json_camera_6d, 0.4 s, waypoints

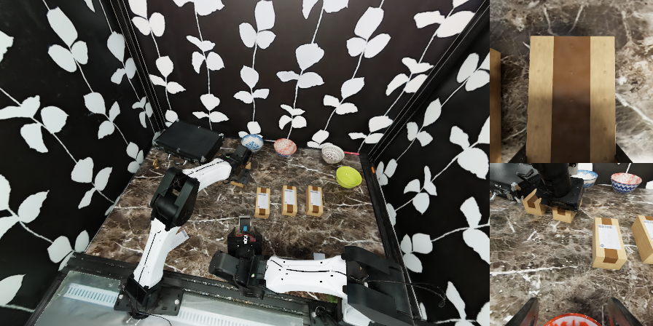R -1 233 699, -2 -42 91, 100 0 2, 60. L -26 64 948, 10 21 97, 95 26 -16, 57. Camera 797, 3 -64 -77
{"right": {"position": [-0.001, 0.233, 0.699], "rotation": [0.007, -0.909, -0.416, 1.000, -0.001, 0.019], "gripper": 0.060}, "left": {"position": [-0.026, 0.064, 0.948], "rotation": [0.286, -0.942, 0.175, 0.953, 0.261, -0.156], "gripper": 0.057}}

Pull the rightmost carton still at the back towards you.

{"right": {"position": [-0.001, 0.233, 0.699], "rotation": [0.008, -0.909, -0.416, 1.000, 0.000, 0.019], "gripper": 0.060}, "left": {"position": [-0.024, 0.111, 0.897], "rotation": [0.234, -0.955, 0.180, 0.968, 0.211, -0.135], "gripper": 0.046}}
